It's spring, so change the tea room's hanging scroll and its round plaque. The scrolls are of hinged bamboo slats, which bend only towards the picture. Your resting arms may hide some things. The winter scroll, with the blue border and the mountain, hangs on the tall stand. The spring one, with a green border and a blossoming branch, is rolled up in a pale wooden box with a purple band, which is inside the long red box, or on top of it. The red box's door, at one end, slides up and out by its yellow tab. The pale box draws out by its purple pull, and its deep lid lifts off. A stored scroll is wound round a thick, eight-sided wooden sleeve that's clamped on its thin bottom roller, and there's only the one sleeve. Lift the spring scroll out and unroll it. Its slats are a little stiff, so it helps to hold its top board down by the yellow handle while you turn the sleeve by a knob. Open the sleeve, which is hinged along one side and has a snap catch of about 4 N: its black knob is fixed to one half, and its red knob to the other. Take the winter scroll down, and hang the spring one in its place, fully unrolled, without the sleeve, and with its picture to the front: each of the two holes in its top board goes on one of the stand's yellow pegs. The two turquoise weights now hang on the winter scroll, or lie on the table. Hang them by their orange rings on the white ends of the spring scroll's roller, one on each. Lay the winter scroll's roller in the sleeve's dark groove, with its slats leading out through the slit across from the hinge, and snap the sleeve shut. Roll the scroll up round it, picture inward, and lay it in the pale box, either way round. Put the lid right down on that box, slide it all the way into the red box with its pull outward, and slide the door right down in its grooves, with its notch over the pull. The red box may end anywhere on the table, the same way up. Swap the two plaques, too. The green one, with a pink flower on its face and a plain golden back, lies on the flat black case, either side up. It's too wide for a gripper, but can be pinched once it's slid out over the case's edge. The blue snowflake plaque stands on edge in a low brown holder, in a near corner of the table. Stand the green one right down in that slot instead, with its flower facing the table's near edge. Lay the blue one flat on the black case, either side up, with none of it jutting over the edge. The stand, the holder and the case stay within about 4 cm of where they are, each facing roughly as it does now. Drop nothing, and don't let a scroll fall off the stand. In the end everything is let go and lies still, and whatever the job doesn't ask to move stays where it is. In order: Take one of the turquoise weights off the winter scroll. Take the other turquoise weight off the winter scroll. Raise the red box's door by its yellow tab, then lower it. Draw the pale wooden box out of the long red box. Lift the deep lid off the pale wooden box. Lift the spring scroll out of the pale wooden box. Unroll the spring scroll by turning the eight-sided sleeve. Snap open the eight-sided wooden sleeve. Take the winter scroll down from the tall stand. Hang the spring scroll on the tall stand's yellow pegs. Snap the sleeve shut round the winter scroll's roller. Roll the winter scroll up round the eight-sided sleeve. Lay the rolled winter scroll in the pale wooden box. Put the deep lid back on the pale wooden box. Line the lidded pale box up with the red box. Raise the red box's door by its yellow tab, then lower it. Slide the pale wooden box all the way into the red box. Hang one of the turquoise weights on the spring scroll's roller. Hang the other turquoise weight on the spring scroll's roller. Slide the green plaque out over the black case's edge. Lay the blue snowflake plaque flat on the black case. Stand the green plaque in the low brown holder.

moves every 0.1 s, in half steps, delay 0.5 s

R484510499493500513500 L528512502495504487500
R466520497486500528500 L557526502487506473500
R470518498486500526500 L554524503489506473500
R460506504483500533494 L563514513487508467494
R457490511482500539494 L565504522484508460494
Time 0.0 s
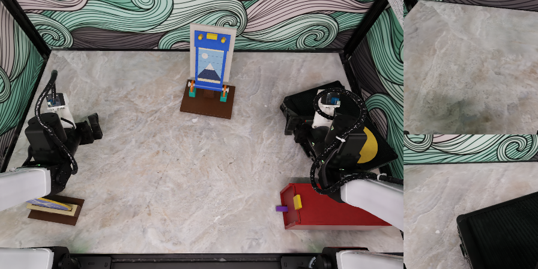C562 R571645349496536593600503503095 L412655347485547587599499517095

R447480518480500547493 L580496529483510454493
R443478517477500550500 L588500527480512449500
R444484513475500552500 L590510519474512448495
R443488510472500553500 L590514517472512447500
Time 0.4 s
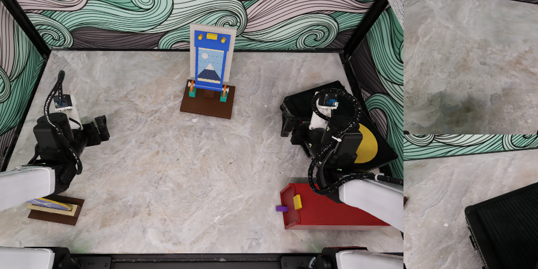C562 R568648348494540591599511502094 L418658347492552585598491515094

R441496510470500553500 L590512517473512445495
R439504510469498553500 L590508517473512445500
R438510512469498553500 L590506517475512446495
R440512512470498553500 L592502517475512446500
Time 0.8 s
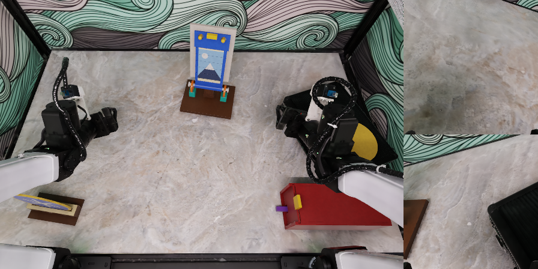C562 R562646351485546587595531500087 L429656352506557582595472512086

R440514514472498553495 L594500518475514446500
R438514514474498554495 L592498517475514446500
R437514515474498554492 L592496519477514446500
R437510519478498555494 L592496517477514446500
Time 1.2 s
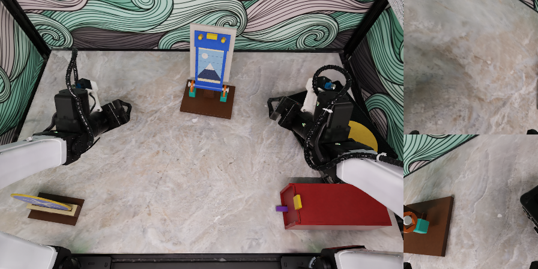C562 R554645353473552581585553495087 L441658355525562574586451512080

R451496520487500540500 L569494510482510459500
R455492519492500537500 L563490511485510462500
R457488522495498536500 L558484514489510465500
R458492524493498535500 L561484521491510465500
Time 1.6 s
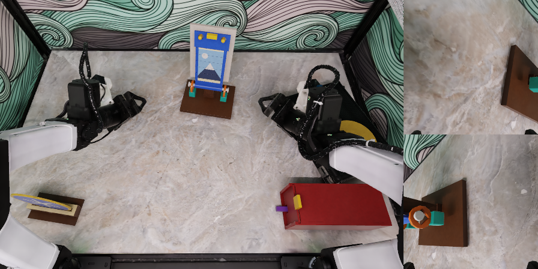C562 R546651354459556572568572483080 L454658360546561565570431515078

R465490519497498526500 L548486514493508474500
R470490516499498522500 L541490511495508476500
R474492515500498520500 L535490509496508479500
R477500514498498520500 L532494513496508479500
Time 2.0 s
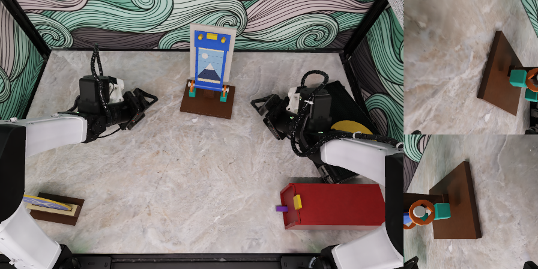C562 R540655355449554567553581475077 L463659361559557557557421520078

R480502510498498518500 L532494511496506481500
R480500510499498516500 L530494510498506481500
R480500510501498516500 L530492510499508484500
R480504508499498516500 L530492510499508484500
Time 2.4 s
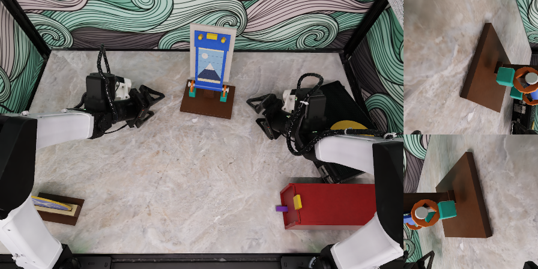C562 R537657356444551565544585471077 L468660363566553553549416523078

R483502505499496512500 L527492510499506485500
R485496503500496508500 L521490506501506488500
R489492504503496507500 L517490506502506492500
R491494504 L515490505503506495500
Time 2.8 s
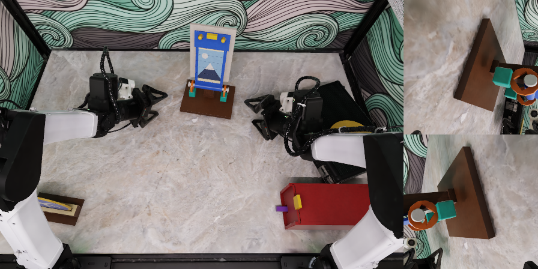C562 R535659357440549564537587468077 L471661363570550551543413525078

R491496504 L513490505503504495500
R493498503 L513492505503504495500
R493496503 L511494504
R495496503 L507496504
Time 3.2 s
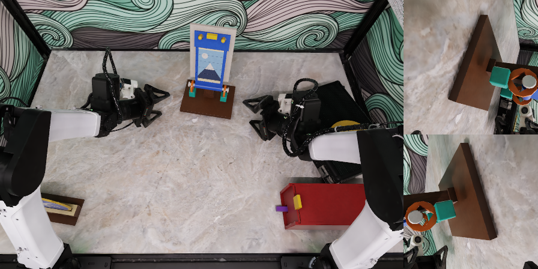C562 R535660357438547563534588467077 L472661364572548550540412526078

R495496503 L504498501
R498498502
R498496502
R500496502
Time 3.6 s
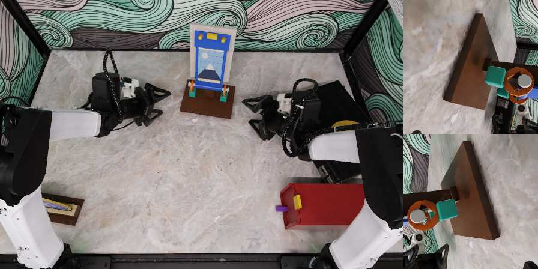C562 R534660357437546563533589468077 L473660365574546549538411525078

hold
hold
hold
hold
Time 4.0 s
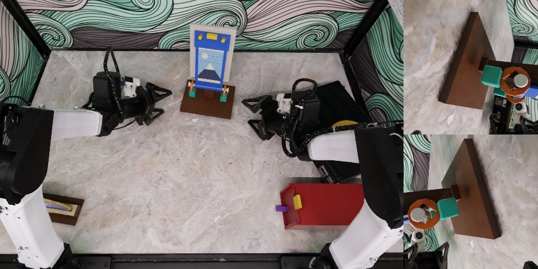C562 R533660357437545563533589468077 L474660365575545549538410524078

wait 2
L523482519504502489500
L549464539511502478500
L566464547517504467500
L569470541523504460500
L541476527519504469500
L533478525519502469500
L531466527523500470500
L529466527522500474500
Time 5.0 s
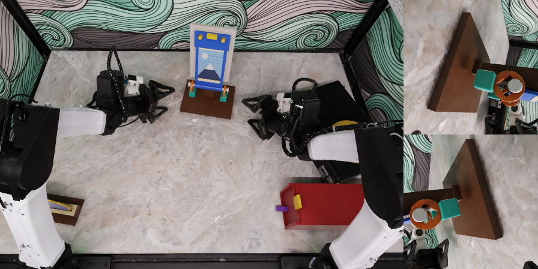C562 R533660358437545563533589469077 L480658369578538549531407521078

L529474518519502477500
L523476517519500479500
L517474518518500483500
L514482513513498484500
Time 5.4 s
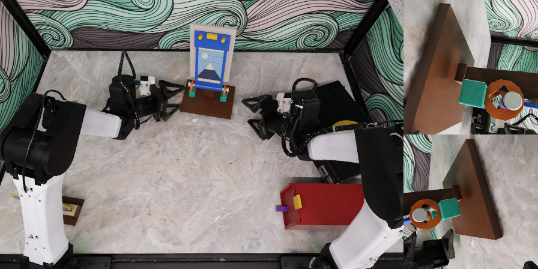C562 R533660358437545563533589469077 L486660372583523550517403515078

L512486511511498486500
L512490513511498488500
L512496513511498488500
L510498512510496490500
